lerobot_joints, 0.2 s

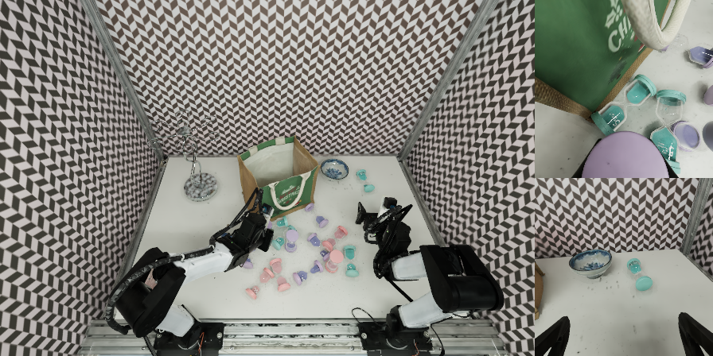R joints 0 89 14 67 3 2, 377 -308 122, 99 -4 -15, -5 -100 -3, 92. L joints -40 85 37 7 -8 -7, 312 75 74, 65 -37 -66, -49 -87 1, 39. Camera -112 62 883, 63 1 -77, 0 -100 -1
{"right_j1.pos": 0.0, "right_j2.pos": 89.1, "right_j3.pos": 14.0, "right_j4.pos": 67.3, "right_j5.pos": 3.0, "right_j6.pos": 2.1, "right_grip.pos": 100, "left_j1.pos": -39.7, "left_j2.pos": 84.6, "left_j3.pos": 37.2, "left_j4.pos": 6.8, "left_j5.pos": -7.7, "left_j6.pos": -7.4, "left_grip.pos": 42}

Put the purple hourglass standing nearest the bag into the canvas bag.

{"right_j1.pos": 0.0, "right_j2.pos": 89.1, "right_j3.pos": 14.0, "right_j4.pos": 67.3, "right_j5.pos": 3.0, "right_j6.pos": 2.1, "right_grip.pos": 100, "left_j1.pos": -41.1, "left_j2.pos": 76.1, "left_j3.pos": 51.6, "left_j4.pos": -17.4, "left_j5.pos": -10.7, "left_j6.pos": -24.8, "left_grip.pos": 20}
